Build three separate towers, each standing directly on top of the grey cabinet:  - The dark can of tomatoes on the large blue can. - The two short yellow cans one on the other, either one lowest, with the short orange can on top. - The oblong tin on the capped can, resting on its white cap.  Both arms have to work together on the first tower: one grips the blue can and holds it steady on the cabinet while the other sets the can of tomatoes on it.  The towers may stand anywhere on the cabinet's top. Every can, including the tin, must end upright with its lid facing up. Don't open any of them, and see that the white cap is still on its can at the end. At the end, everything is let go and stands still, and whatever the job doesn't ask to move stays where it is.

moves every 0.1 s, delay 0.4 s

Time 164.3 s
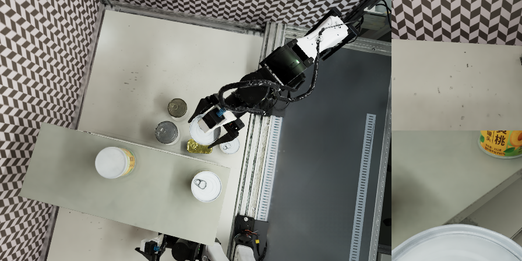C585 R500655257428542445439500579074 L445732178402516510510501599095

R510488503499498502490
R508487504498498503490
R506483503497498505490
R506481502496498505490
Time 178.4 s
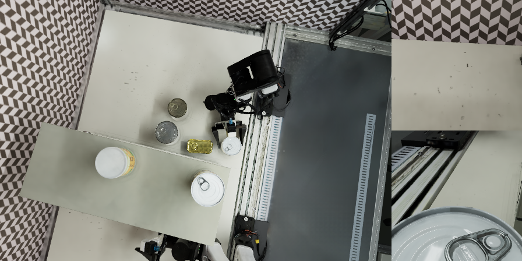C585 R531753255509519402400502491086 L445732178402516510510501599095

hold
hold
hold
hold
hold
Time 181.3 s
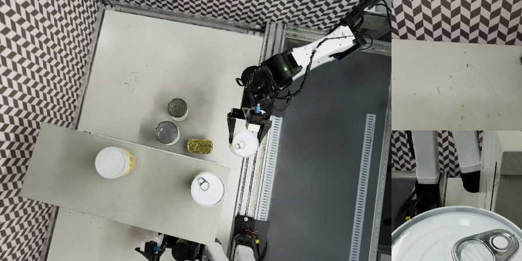C585 R533679254479520404402500521074 L445732178402516510510501599095

R480422485496520502490
R479419485495520503490
R477418485494521503490
R479420488493520504490
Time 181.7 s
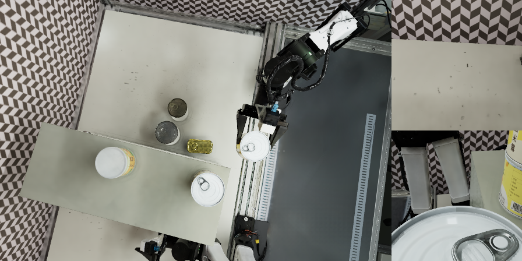C585 R533657250470524408405501531074 L445732178402516510510501599095

R481425490492518504490
R485449497493515503490
R488468502493511503490
R492482505493508502490
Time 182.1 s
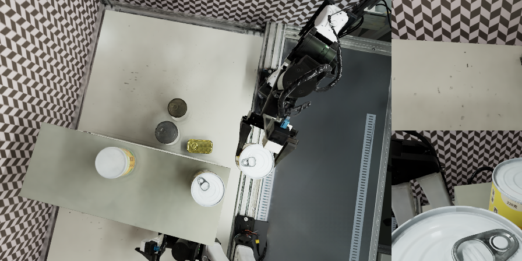C585 R529640242460527412409500541074 L445732178402516510510501599095

R495480504492505503490
R496474501489503504490
R497472500488502505490
R498471499488502505490
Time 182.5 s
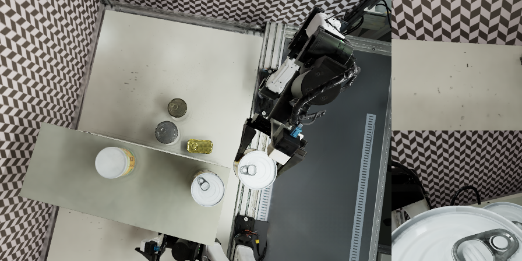C585 R526631240451529418414498551074 L445732178402516510510501599095

R498472499489501506490
R499474499490501506490
R500477499491500505490
R500481500493500504490
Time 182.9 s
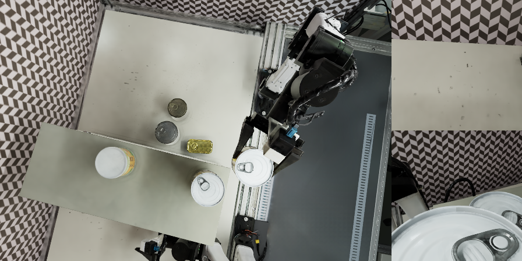C585 R525631241449530419415499553074 L445732178402516510510501599095

R500487500495500503490
R500492500497499502490
R500496500
hold
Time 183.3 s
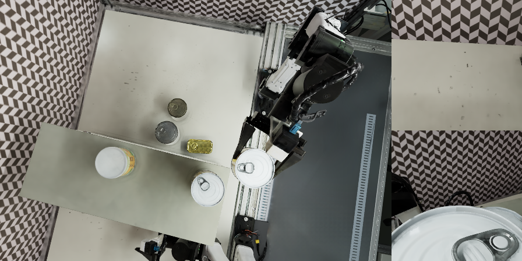C585 R525627240447523418416500554074 L445732178402516510510501599095

hold
R500502500
R501502499
R501502499
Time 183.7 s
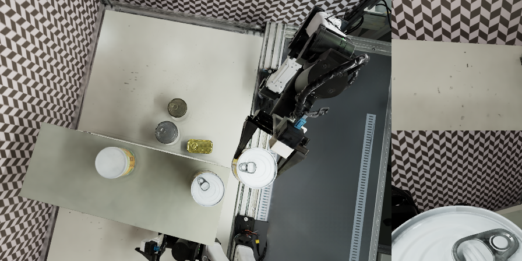C585 R525624240447519417416500554074 L445732178402516510510501599095

R500502500
R500502500
R500502500
R500502500
R499502500
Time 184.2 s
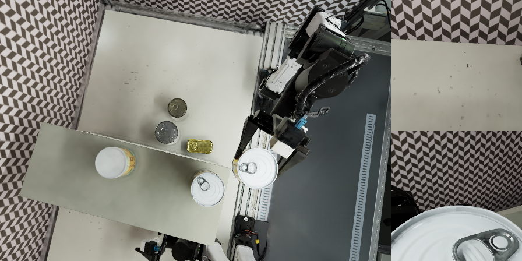C585 R525624240447519417416500553074 L445732178402516510510501599095

R487505493501503500490
R474507486501504500490
R472507483501504500490
R465510475501505499490
R465511472501504499490
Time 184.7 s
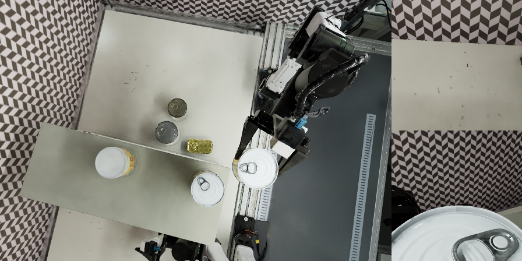C585 R525624240447519417416500554074 L445732178402516510510501599095

R466507475500504500490
R469503480499504501490
R476498484498503502490
R481494487497502503490
